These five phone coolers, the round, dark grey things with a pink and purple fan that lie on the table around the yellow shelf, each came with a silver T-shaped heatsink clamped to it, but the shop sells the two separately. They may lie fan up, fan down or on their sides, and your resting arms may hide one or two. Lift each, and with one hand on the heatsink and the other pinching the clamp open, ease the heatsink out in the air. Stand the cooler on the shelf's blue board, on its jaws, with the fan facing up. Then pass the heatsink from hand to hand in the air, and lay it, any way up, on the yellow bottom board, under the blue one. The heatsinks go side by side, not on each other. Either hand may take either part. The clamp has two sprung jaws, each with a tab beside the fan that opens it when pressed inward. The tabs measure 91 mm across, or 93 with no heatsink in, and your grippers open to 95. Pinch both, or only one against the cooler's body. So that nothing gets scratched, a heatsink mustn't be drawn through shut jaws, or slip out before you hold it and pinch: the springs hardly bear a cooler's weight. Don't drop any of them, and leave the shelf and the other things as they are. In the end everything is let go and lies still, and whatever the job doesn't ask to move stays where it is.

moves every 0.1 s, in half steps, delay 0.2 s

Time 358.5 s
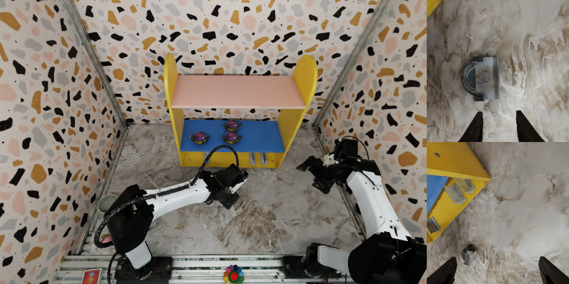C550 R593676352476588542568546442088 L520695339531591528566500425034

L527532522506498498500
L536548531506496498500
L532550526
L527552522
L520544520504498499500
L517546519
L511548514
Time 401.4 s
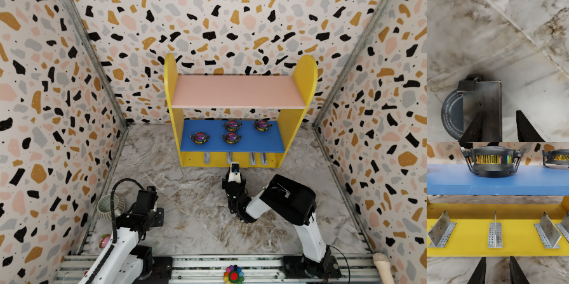C550 R524700377502515599600500498026 L442710325497590543600501506025

hold
hold
hold
R498500497498496501540 L500496497
R496498495494494502540 L500492497
R496498488484488505540 L499468498
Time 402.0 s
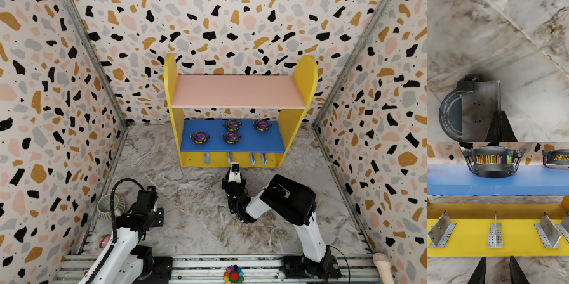C550 R524700377502515599600500498035 L442711325497590543600501506002

R494496482478484507531 L499446498
R497494480473484508521 L508430504501508502499
R497500480472486509507 L515420516510516503499
R500508480469488506500 L527436522518530504499
R501514479469488506500 L535452526521540504499
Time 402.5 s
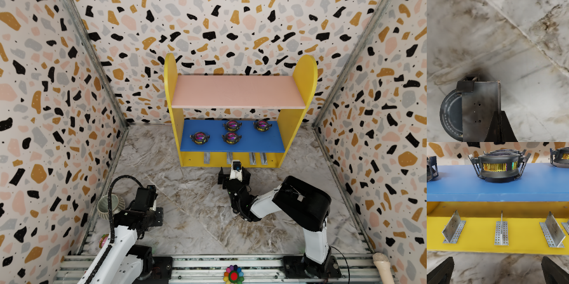C550 R523695375494522597600505505094 L443706324498592540600500504002

R503514478468490504500 L542464529525548506499
R505510481468490507500 L547466535528550507499
R507506482468492507500 L550466540534552505499
R505500484467494510500 L551468541536552505499
R501494484467496510500 L551472541538550507499
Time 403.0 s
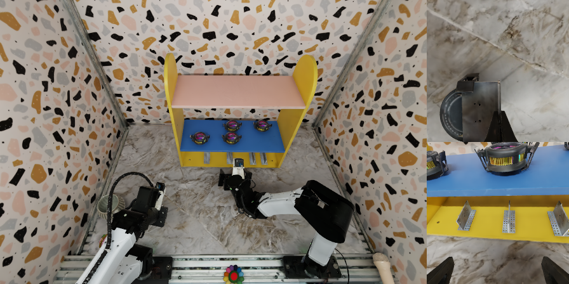C550 R522694370485537592599512511094 L449701326507588546597504477002

R495488486468496511500 L554470542538552507499
R495484486467498513500 L555466546542550506498
R496484485467498513500 L555462546544550504498
R498484484465500514500 L556460548546550505498
R499484483462500513500 L558456546546550505498
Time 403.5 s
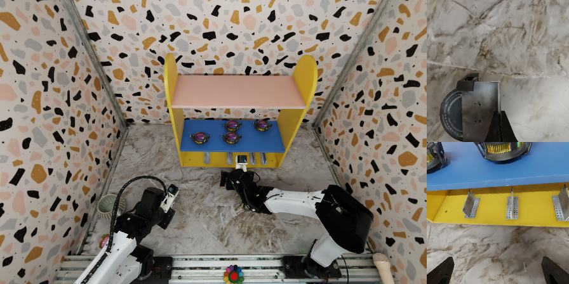C550 R522691367479552583597521511094 L458700328519582553585513449002

R499482483462502513500 L559454548549550505498
R500482480461502515500 L561452547551550504498
R499480478460504513500 L562452546552548503498
R500480477460504513500 L562448546552548503498
R499478478460506513500 L565446546555548503498
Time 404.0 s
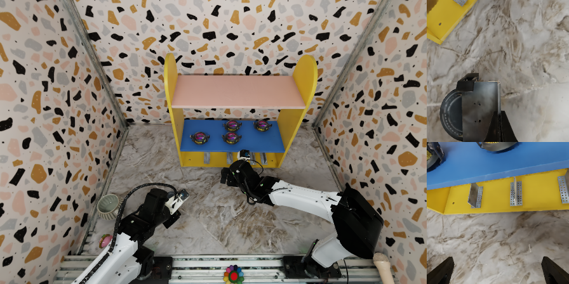C550 R522688363475566570595531505094 L466699332533574559564529429002

R502478476458506514500 L564442547557546502498
R502478476457508513500 L565440546560546502498
R502478476458510511500 L566436543561546501498
R502482476457510510500 L567432545563546500498
R502490476456510508500 L567432542564546499498
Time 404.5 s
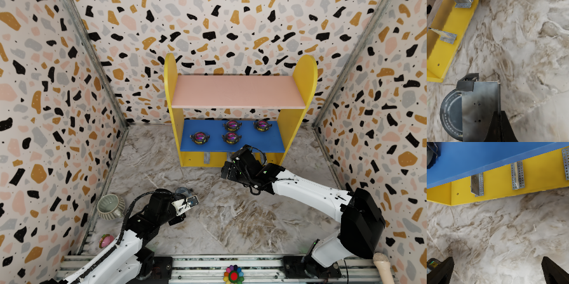C550 R521682360470578555592540493094 L475700335545566560539546420002

R503498478455512507500 L566430540564544499498
R502502476454512505500 L567428539566544498498
R501502474454512505500 L567424539568544496498
R502500476454514505500 L566424538570544497498
R502498476454514505500 L567422535572542495498
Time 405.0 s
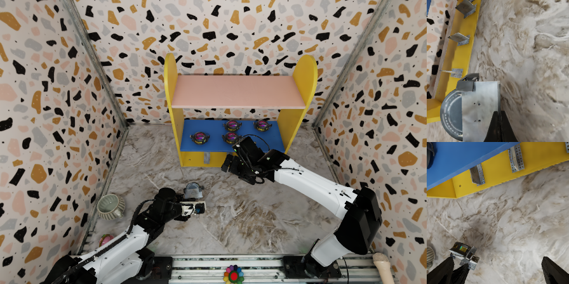C550 R521676357467586539587544478094 L483699338557556560514565426002

R503498475452514504500 L568420534572542495498
R503498475452516504500 L567418532574542494498
R505500474452516504500 L566418530574542494498
R504500472452516504500 L566416530575540493498
R504500472451516502500 L566414528577540492498
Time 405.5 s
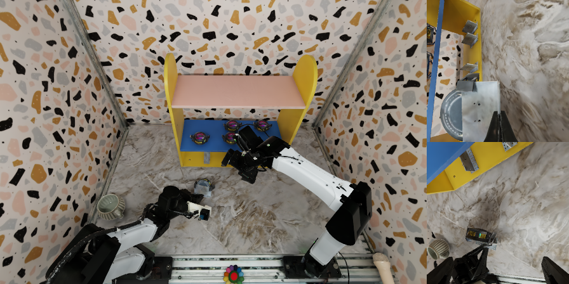C550 R520671354464591522582542460094 L492699342568546557492582443002

R502498476453518501500 L567410529578538491498
R502496476454518502500 L567406532578538491498
R499504483461516502500 L569404535579536488498
R496510488468512501500 L564404534576534487498
R495514494474508499500 L553412527565528486498
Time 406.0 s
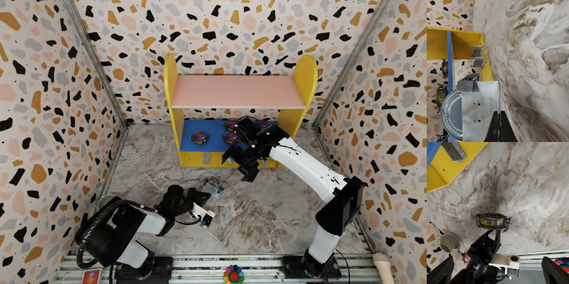C550 R520667352462592507575535444094 L500700343578536551477593470002

R495522496482504499500 L544418522556524485498
R495528496486502498500 L540424520549520485498
R498530497488502497500 L540432520545518486498
R496536498488502497500 L537434519543516487498
R498536497489500496500 L532436516538512487498
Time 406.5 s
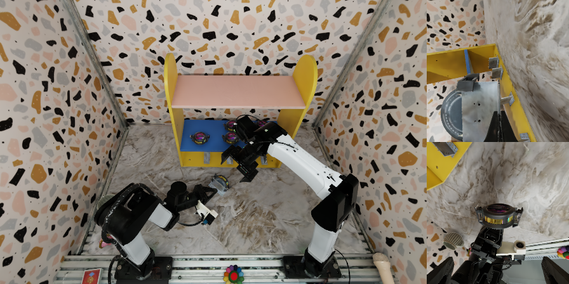C550 R518667351460592501572531438094 L506697346585526546473596495002

R496540495489500496500 L529438515535512486498
R495542496489500496500 L531442517533512487498
R498540497489500496500 L528444517530512487498
R498532497489500496500 L524444515528508487498
R498528497490500497500 L518444511523506485498
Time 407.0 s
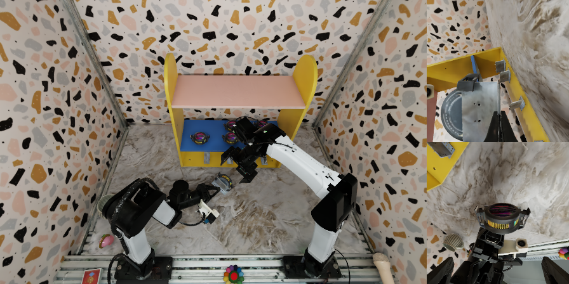C550 R518670351461592500571531437094 L509696348588522543473596507002

R498528497490498497500 L516446511522506486498
R498528497490498497500 L516446511519504485498
R499526496489498496500 L516448511518504487498
R500526497491500494500 L513452510516504488498
R502518496494500495500 L510464507513502490498
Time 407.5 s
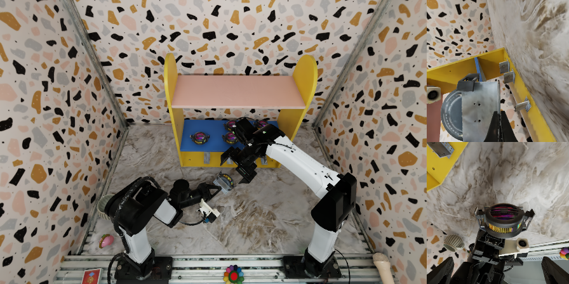C550 R518671351460592500571530436094 L511695348589519542474596512002

R505508496 L505476504508502494498
R504500495 L501486502
R505500496 L500494500
R503498498
hold
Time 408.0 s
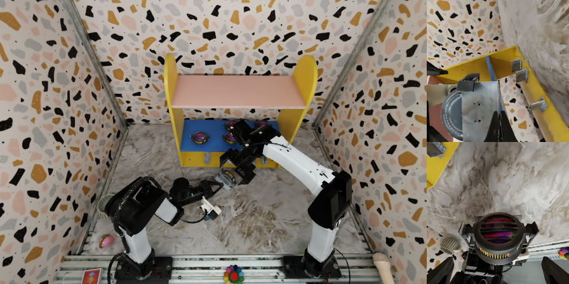C550 R518674351462592497571527435094 L512690349590512541478596518002

hold
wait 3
R494500505502500503500
R488504507503500508500
R480510507504500509500
R476516508504498512500
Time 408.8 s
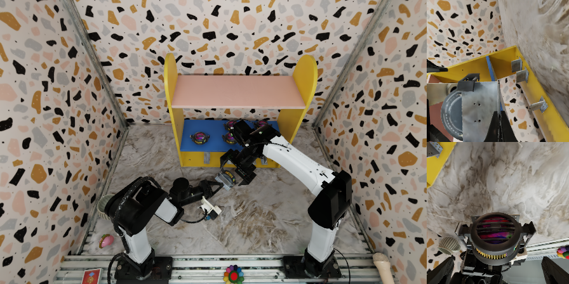C550 R518674350463593496571526435094 L512689349590512541479596518002

R475516507504498512500 L498504501
R475516507504498512500 L498504501
R483516511504500509500 L498504501
R488518514503500508500 L500504500
R496514521505500506500 L500504500
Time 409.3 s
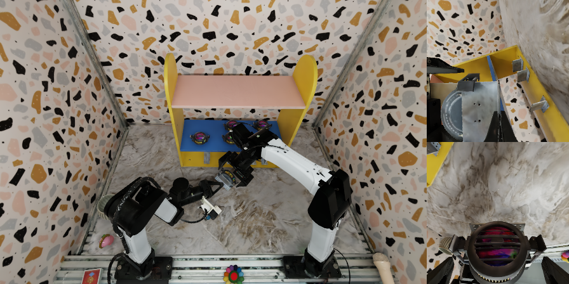C550 R516679351460591496571528435094 L512689349590512541479596519002

R501512524504498505500 L500504500
R501512522 L498504501
R504516522
R503516520
R502514519
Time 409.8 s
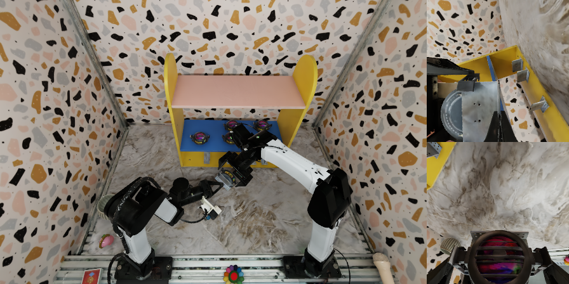C550 R516681353458591496570529435094 L512689349590512541479596519002

R503512510501498502500
R502512503499498498500
R501512502
R500510500
R500510500
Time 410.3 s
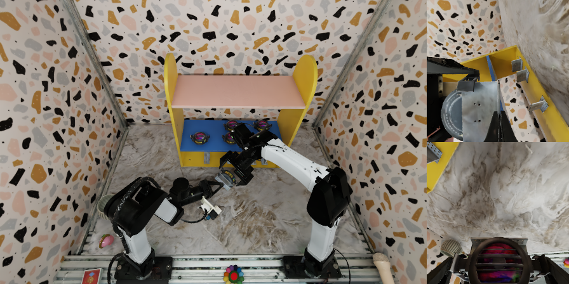C550 R517682354458591496570529435094 L512689349590512541479596518002

R500508500
R500508500
R500508500
R500508500
R500506500
R501504502
hold
R500502500500500500485
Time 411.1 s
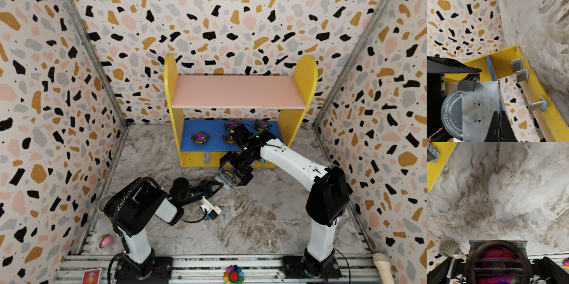C550 R517683354459591495571529436094 L512689349590512541479596518002

R500500500500502500485
R500500500500502500490
R500498500500502500494
R498498501500502500494
R498498501500502500494
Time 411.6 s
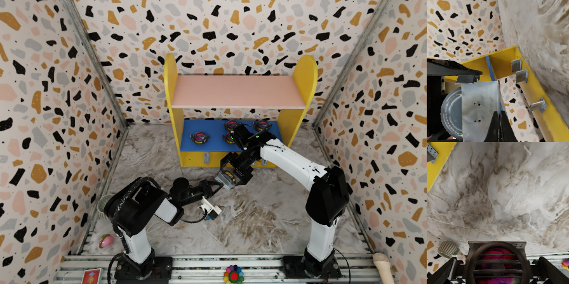C550 R517683354459591495571528436086 L512689349590513541478596518002

R498498501500502500504
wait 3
R501494502
R503490500
R504480499
R508470497
R511460494
R512450496
R517436499
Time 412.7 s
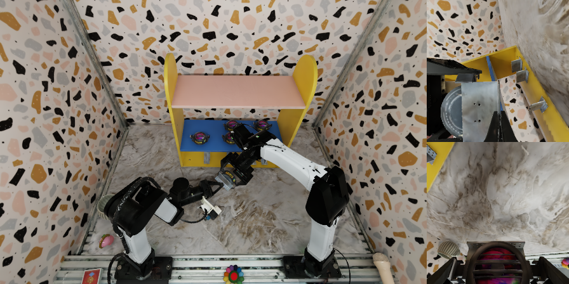C550 R518683354460592494571527435086 L512689349590512541479596518002

R522424503504498505500 L500506500
R532420513512496503500 L500506500
R541424517521492501500 L500506500
R538438524533486497500 L498506501
R533442530548482496500 L498506501
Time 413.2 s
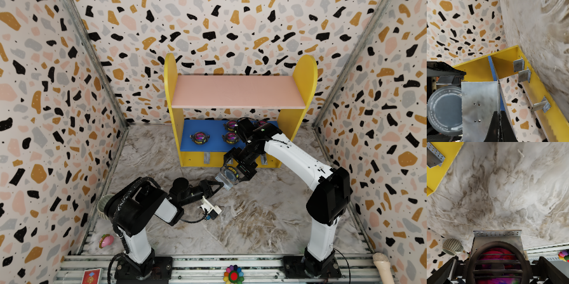C550 R521676355460592495570527434086 L512688349591511541479596519002

R532440536559478495500 L498506501
R535444539565478493500 L500506500
R537452545566480490500 L500506500
R534456552567482489500 L500504500
R532456556569484488500
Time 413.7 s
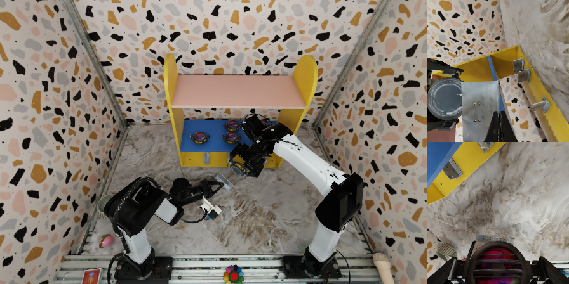C550 R527672359465593511577536448086 L512689349590511541479596519002

R535450559570486487500
R534442562572488485500
R534438565575488486500
R534436565573490484500
R535434566575494483500
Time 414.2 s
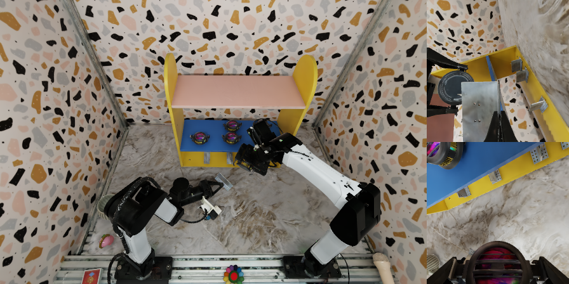C550 R534672364472589535585540467086 L512689349590512541478596518002

R535428569574498481500
R536424571575500480500
R538420569577502479500
R539418568576504477500
R541412567576508477500
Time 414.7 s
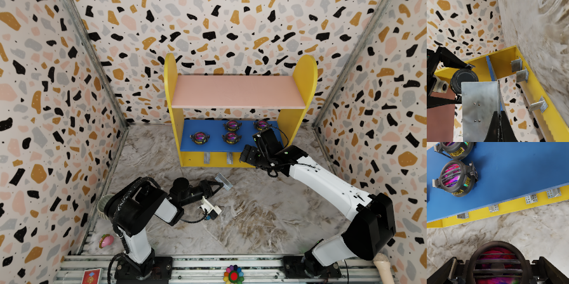C550 R541671371481578560592535483086 L512689349590512541478596518002

R542406568576512477500
R545404566576516477500
R548400564576520477500
R554398562574524479500
R556394560574528479500
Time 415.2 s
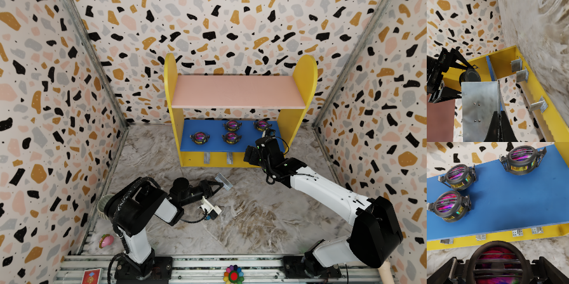C550 R548671379494559580597521492086 L512689349590512541478596518002

R555398559568530481500
R552408558564530482500
R543434570551526484500
R539452578539520488500
R534460587531514494500
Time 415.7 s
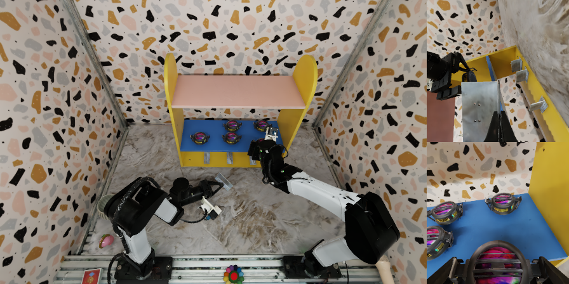C550 R556666389511534594599508486086 L512689349590512541478596518002

R529452594527510499500
R515428579531506504500
R503426560529502508500
R497440545525498506500
R494460535519498505500
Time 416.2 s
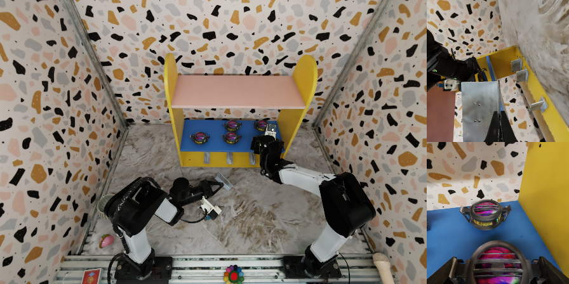C550 R563673402521530593598500478086 L512689349590512541478596518002

R495470529515498503500
R495464524516498505500
R495462519516498505500
R496468518514498505500
R498474517512498503500
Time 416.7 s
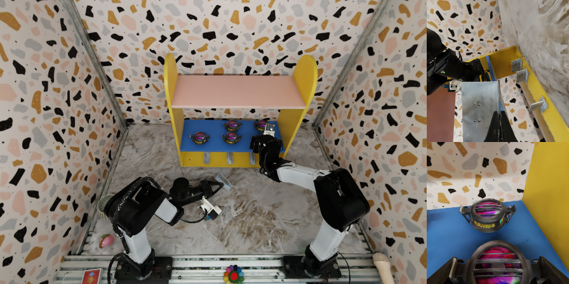C550 R562676405519531593598500480086 L512689349590512541478596518002

R498480514510498503500
R498482514508498501500
R498488511507498500500
R498494511
R498496511504500499500
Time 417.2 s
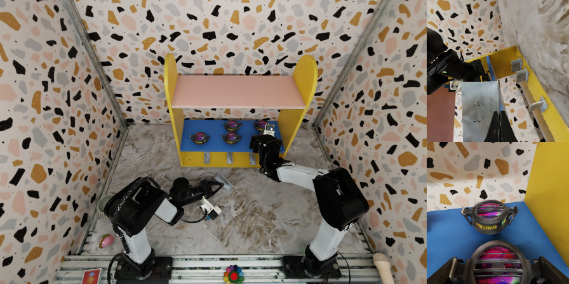C550 R562676406518530594598501481086 L512689349590512541478596518002

R500496510
R500496507
R500496507
R500496507
R500496507
R500496507
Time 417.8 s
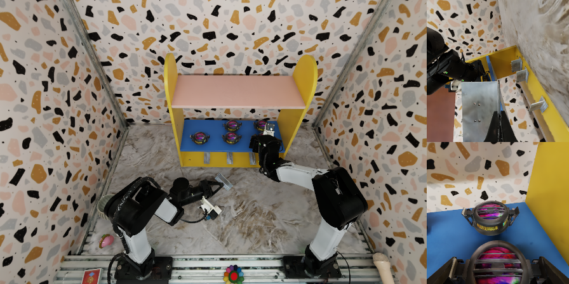C550 R562676406518529594598501481086 L512689349590512541478596518002

R501496504
R501496504
R501496502
R501496502
R503496500
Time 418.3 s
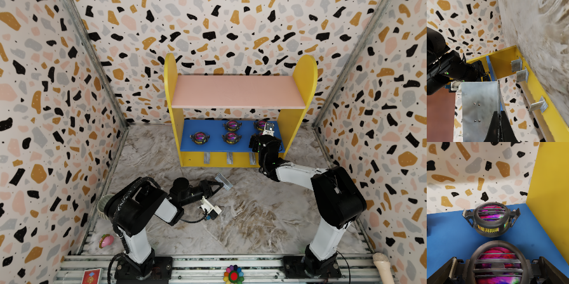C550 R561676407518528594598501481086 L512689349590512541478596518002

R503496500
R503496500
R503496500
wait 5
R500496500500500500514
R500498500500500500509
R500496500500500500507
R497490502
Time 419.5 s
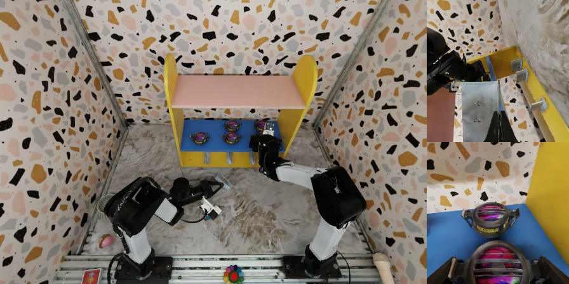C550 R562677407518529594598500481091 L512689349590512541478596518002

R496488501505500504500
R497488502505500504500
R496486501505500504500 L504498505498502497498
R496486501505500504500 L509498508495506496498
R495478496505500504500 L518494517490514493498
R494468492505500504500 L524500522481520492498
R493458478 L523508527477522493498
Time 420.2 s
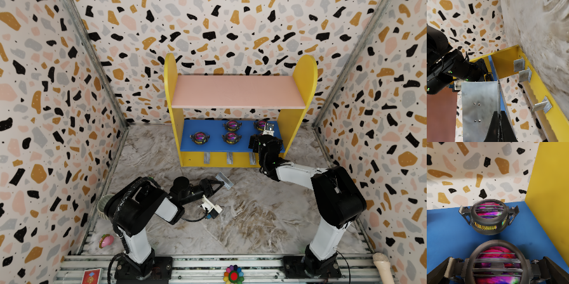C550 R562677407518530594598499481094 L513687350591510540481596520002

R493446465 L522512529472524493498
R490438440507500502500 L521514527474524495498
R485444418 L521516527472524496498
R490472424 L515522516475518497498
R485494421498494501500 L514524515473518498498
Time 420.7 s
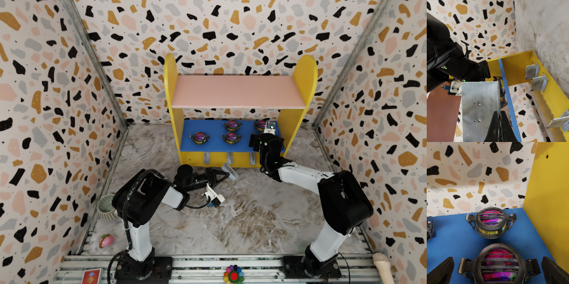C550 R561669403517527595598500482094 L519682358596504529491598517002

R481506419498486501500 L515522519473518498498
R481512426498486501500 L510518520477516500498
R470506427504474502460 L511516524478514497498
R458506429507464502460 L513522523476516498498
R464512439506468501464 L509526518477514500498
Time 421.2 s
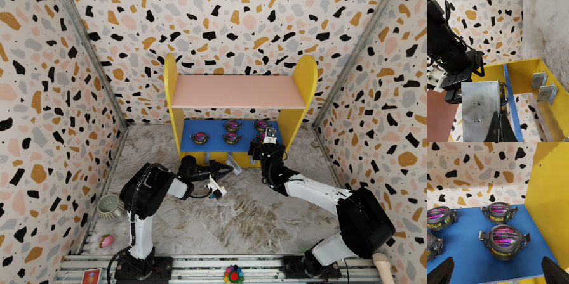C550 R557665389511525596599501488086 L523680363598501519497599512002

R456506436510462503484 L507524520480512500498
R451502432512458503492 L506520521480510500498
R457504437510464503500 L505524519483506501498
R454502432511460504500 L501528514484504502498
R450500428514456505500 L496532508485502504498
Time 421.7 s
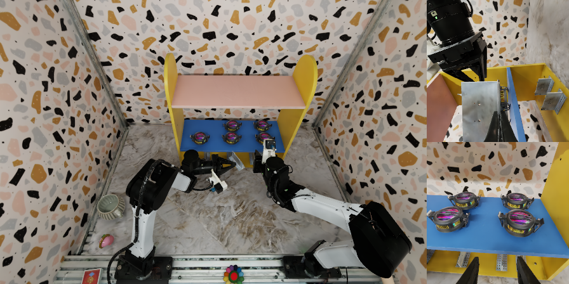C550 R551669377492524597600501508041 L526678368599498511501600507002

R460506435511462504500 L496528508488502504498
R455504431511460504500 L494526509488500504498
R454500432514460505500 L494528509488500504498
R459504433511462504500 L495530506488500504498
R461504439511466504500 L495530506488500504498
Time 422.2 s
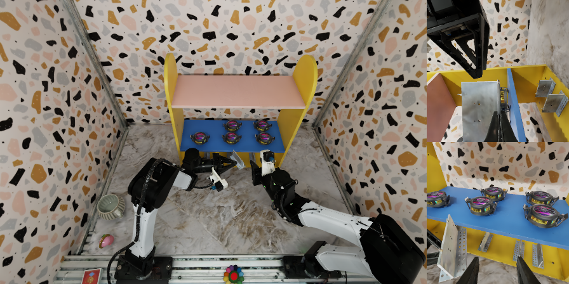C550 R544670367471519594596501529041 L526678368600498510502600506002

R464502449511468504500 L495530506488500504498
R466502455508472504500 L495526506491498504498
R472504473507480502500 L497516502492500503498
R476502488505486504500 L500508500
R480506497504490502500 L500506500
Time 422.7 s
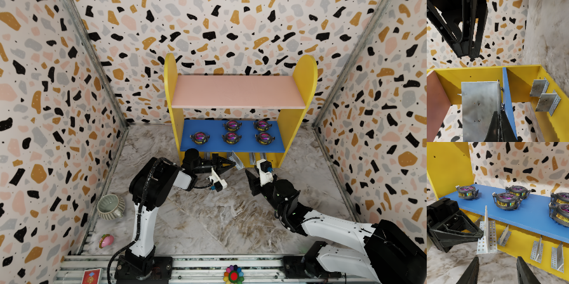C550 R538672359455516588589501545041 L526681369600499510500600502002

R480512500503492500500
R484504499503494500500
R485494504505494504500
R485488507505494504500
R484488509504496505500
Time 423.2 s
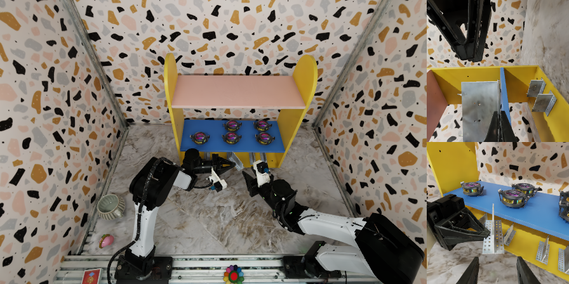C550 R536675359453517586588500548041 L526682369600500510500600500002

R485484507506496505500
R488482501506496505500
R492484499506496505500
R492484499505496506500
R492484499505496506500
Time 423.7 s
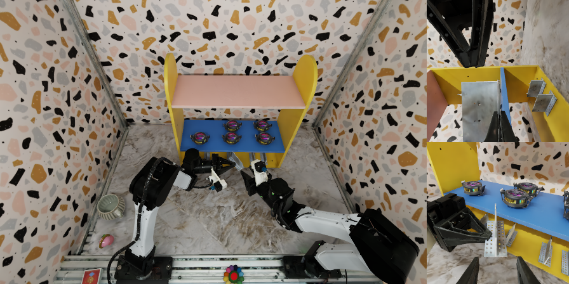C550 R534675360452517586587500549041 L526682369600500509500600500002

R490484497504496505500
R493486498504496505500
R496490498
R497494500
hold
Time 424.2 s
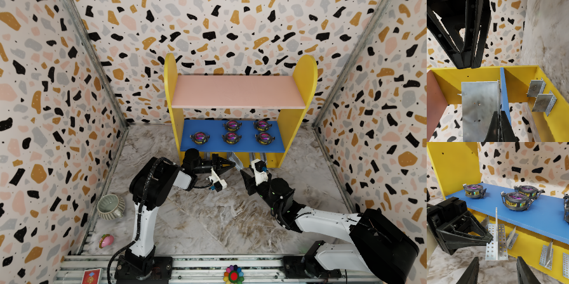C550 R534674360451515586587500550041 L526682369600500509500600500002

hold
hold
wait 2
R496504508
R491504517499498498500
R487504522
